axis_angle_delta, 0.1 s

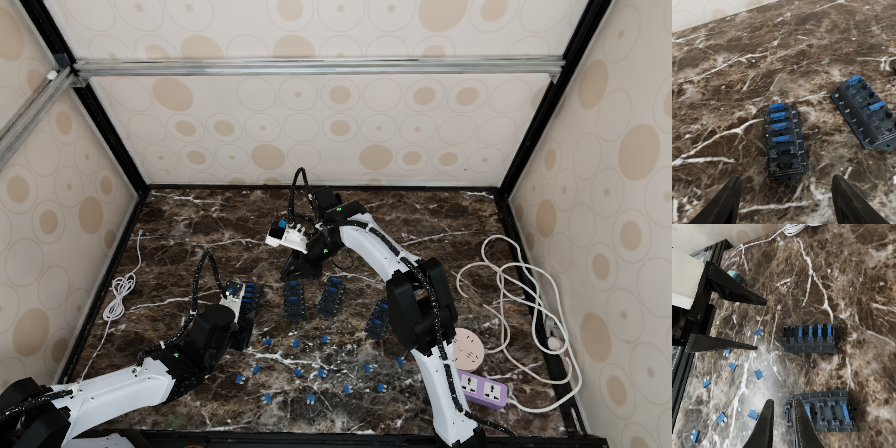R 372 38 144, -21 76 -62, 94 -3 -35, 15. L 306 151 90, 80 -13 -59, -27 -95 -15, 64. Camera -100 -74 929, 62 -1 -79, -2 -100 -1

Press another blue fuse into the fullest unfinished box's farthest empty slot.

right position: -2.3 -0.8 1.1; rotation: 0.07 0.97 0.23 9.1; gripper: 1.6
left position: -2.1 1.3 -1.3; rotation: 0.58 0.72 -0.39 23.5; gripper: 6.5
